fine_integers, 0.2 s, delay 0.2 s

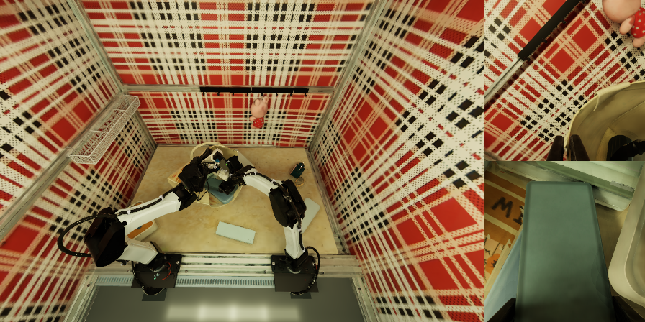R 361 30 95, 18 52 -83, 89 -46 -9, 69. L 397 86 338, 99 -14 7, -5 -71 -71, 5. Camera -121 -65 895, 64 0 -77, 1 -100 1
36061,2988,9534,-23209,-13732,-6217,6906,39670,8616,33789,-16743,8396,-19092,461

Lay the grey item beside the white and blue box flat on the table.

31468,-4174,16090,-22544,-13744,-6865,2860,39465,7938,33068,-16861,8781,-19057,0
